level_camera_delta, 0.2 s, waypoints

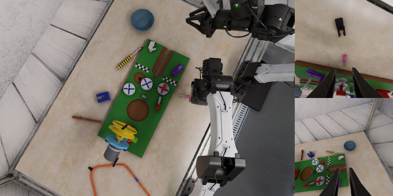R 151 564 351, -74 56 39, 55 16 82, 24. L 208 775 118, -6 100 2, -15 1 -99, 35. Camera 845, 0 99 13, 100 0 0

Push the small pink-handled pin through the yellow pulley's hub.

R500500500500500500499 L500503500500500501501
